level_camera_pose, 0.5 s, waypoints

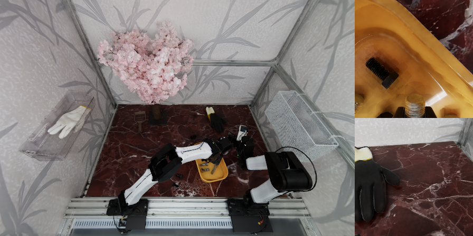R 386 778 502, 16 34 93, 99 -2 -17, 92. L 220 838 375, 20 94 28, 83 -1 -56, 15. Camera 880, 1 77 63, 100 -1 0
R597694375516534593599498483092 L555710344520594528583499444015

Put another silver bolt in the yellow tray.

L555713344520593530583500445000
